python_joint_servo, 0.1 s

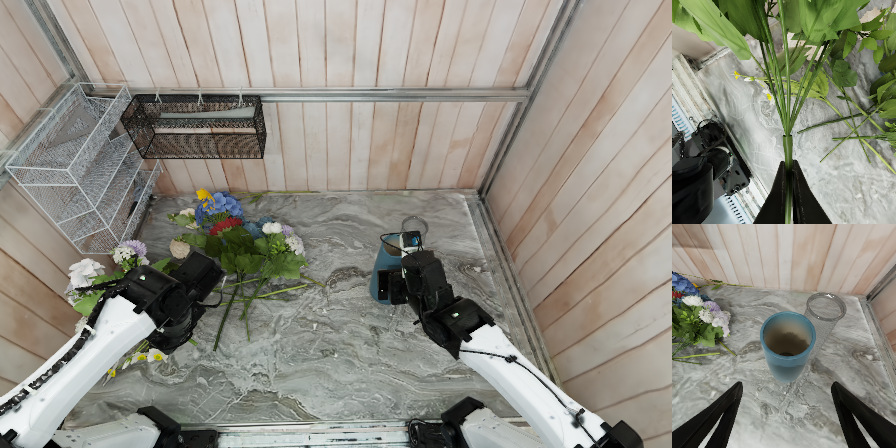R joints 28 58 44 -24 17 12, 305 -205 211, 80 9 -59, 11 -99 0, 93. L joints -29 69 66 -85 -23 -88, 189 276 194, 21 34 -92, 85 -52 1, 6. Camera -117 -42 901, 63 -2 -77, -3 -100 0
right.servo_j([0.483, 1.009, 0.775, -0.416, 0.304, 0.211])
right.gripper.move(0.093)
left.servo_j([-0.514, 1.199, 1.147, -1.491, -0.410, -1.530])
left.gripper.move(0.006)

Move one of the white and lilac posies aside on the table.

left.servo_j([-0.440, 1.189, 1.027, -1.489, -0.460, -1.740])
left.gripper.move(0.000)
